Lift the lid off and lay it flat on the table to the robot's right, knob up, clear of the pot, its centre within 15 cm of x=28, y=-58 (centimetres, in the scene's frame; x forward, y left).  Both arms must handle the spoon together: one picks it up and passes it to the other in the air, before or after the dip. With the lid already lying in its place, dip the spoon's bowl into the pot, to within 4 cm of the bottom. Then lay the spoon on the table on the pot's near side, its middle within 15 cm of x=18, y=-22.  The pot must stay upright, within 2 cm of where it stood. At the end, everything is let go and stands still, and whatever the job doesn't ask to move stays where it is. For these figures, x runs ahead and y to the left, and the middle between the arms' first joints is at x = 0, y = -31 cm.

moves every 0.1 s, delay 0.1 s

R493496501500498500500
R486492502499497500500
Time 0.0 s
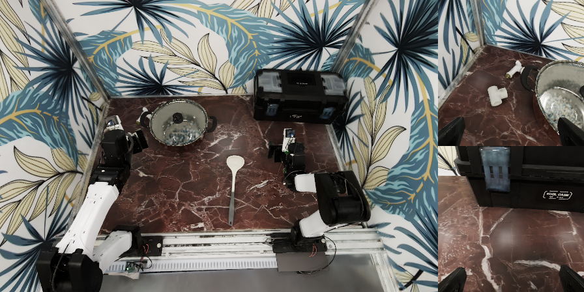C559 R568714381500541591600495502093 L417679368478542588596492528093

R470480505499494500500
R455467508499491500500
R442453511499488500495
R436451511497488500495
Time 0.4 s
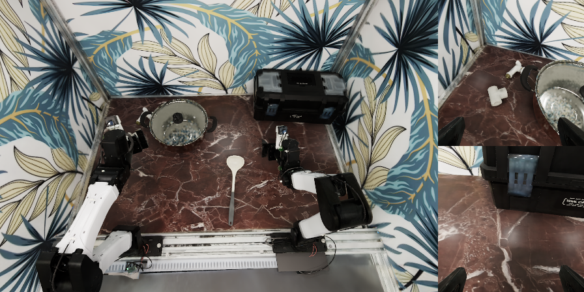C559 R555707384489541591599495514091 L417679368478542588596492528093

R434456508494487499494
R433462505492487499500
R435467504490487498500
R433472504490487497500
